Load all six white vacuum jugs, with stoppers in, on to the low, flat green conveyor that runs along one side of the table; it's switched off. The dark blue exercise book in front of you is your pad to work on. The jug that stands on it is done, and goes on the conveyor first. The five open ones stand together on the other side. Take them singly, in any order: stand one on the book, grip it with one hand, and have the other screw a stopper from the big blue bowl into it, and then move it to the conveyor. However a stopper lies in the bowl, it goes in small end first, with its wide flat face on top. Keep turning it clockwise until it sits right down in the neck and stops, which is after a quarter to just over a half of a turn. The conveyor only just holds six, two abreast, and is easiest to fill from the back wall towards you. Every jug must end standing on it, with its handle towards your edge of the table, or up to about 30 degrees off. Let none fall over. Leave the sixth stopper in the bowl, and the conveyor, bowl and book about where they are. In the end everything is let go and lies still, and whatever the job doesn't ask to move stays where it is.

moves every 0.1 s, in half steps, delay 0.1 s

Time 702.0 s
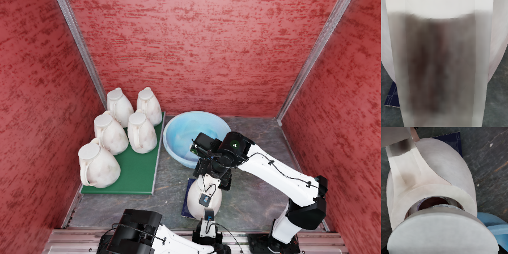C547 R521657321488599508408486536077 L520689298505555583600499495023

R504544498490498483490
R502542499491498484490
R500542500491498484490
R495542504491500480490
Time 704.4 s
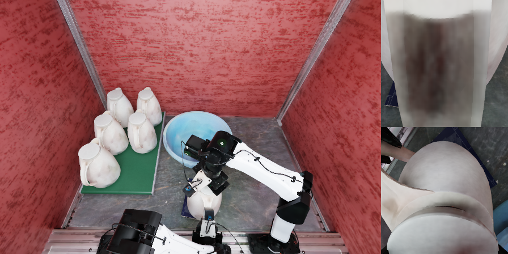C547 R521661320500600501437499578077 L520689298504556583600500495023

R494518505
R494518507
R496518506
R494518507
R494520505
R494518507
R496518506
R496518506
R494518507498516495490
R494518507498530495490
R495518504496544495490
R495518504496550495490
R495518504496552495490
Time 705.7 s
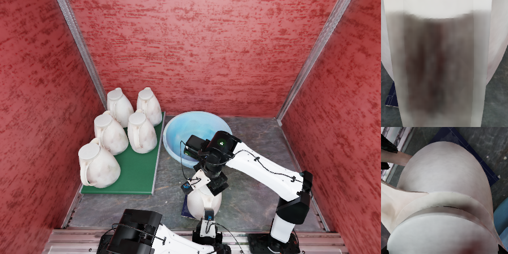C547 R521661320500600500451500587077 L520689298504555583600500495023

R495516504498552496490
R497514503498552496490
R497514503498554496490
R497512503498540496490
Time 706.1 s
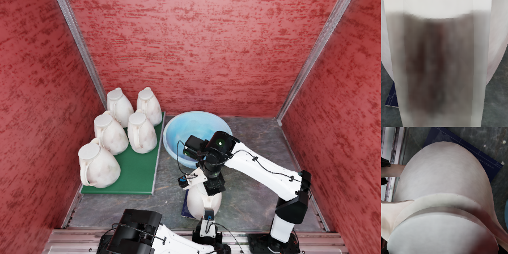C547 R521662320500600500474501597077 L520689298504555583600500495023

R497514503498524496490
R498514505498512496490
R498512505498506496490
R497512503
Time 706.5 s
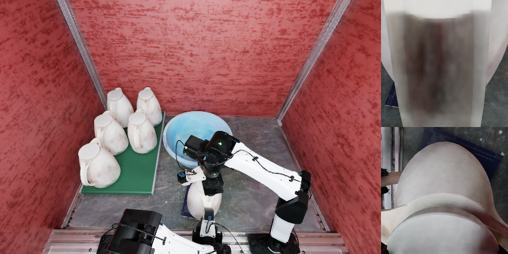C547 R521662320500600499484501599077 L520689298504555583600500495023

R496512502
R497512503
R497512503
R497512503
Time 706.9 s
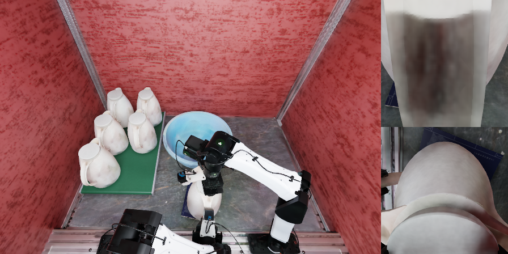C547 R521662320500600499485501599077 L520689298504555583600500495023

R497512503
R497512503
R497512503
R497512503
R497510503
R497508503499500498490
R497508503500526500490
R497508503497554499490
R497508503497576499490
R497506503498588501490
R498502501498594501490
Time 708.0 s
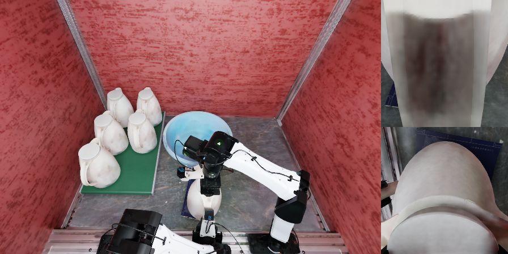C547 R520663320501600498514502599077 L520689298504555583600500495023

R498500501499596503490
R499500503499596503490
R499500503499598503490
R499500503499598503490
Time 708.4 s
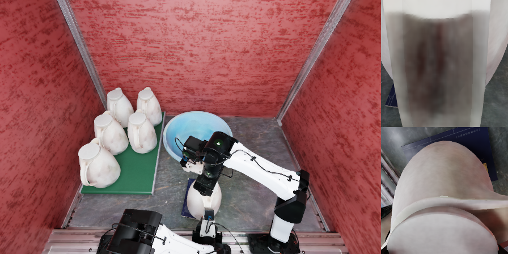C547 R520663321500600498557502582077 L520689298504555583600500495023

R499500503499598503490
R501500502499572503490
R499500503501544502490
R500500500501524502490
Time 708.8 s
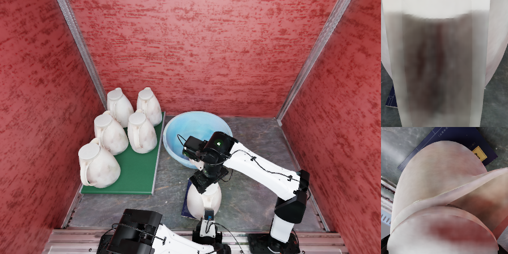C547 R520663321499600498583502556077 L520689298504555583600500495023

R500500500501514502490
R501500502501510502490
R501500502501508502490
R500500500501506502490
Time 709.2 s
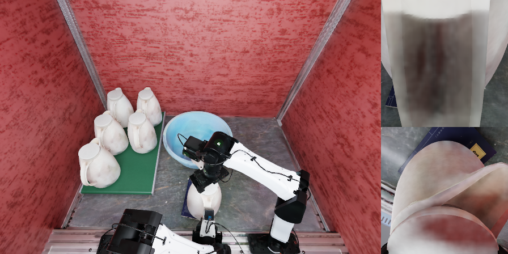C547 R519663321499600498585502552077 L520689298504555583600500495023

hold
hold
hold
hold
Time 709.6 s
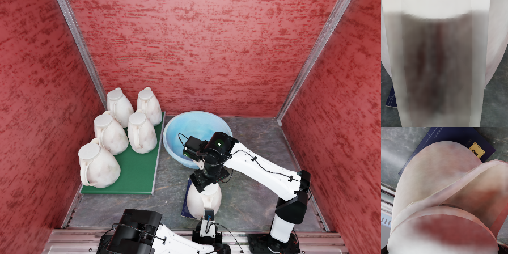C547 R520663321498600498587503549077 L520689298504555583600500495023

R498500501500518500490
R498500501500540500490
R501500502498558501490
R501500502498570501490
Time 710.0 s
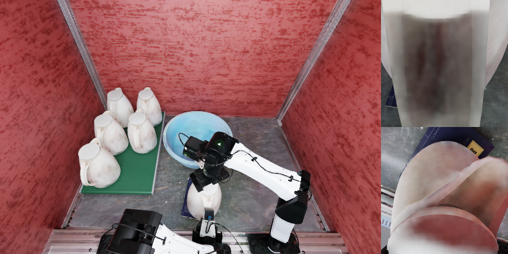C547 R520663321498600498593503538077 L520689298504555583600500495023

R501500502498554501490
R498500501500536500490
R500500500500524500490
R498500501498524501490
